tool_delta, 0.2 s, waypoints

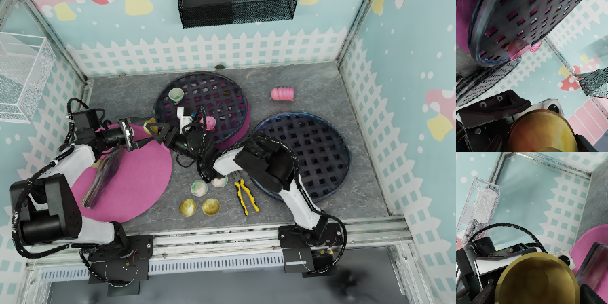R -254 726 461, -88 -9 47, 7 95 30, 71. L -269 727 464, 85 28 45, -18 -64 74, 57. Camera 899, -2 89 46, 100 2 0

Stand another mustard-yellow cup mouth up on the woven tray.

R502498501500500500478 L500500500501500500488
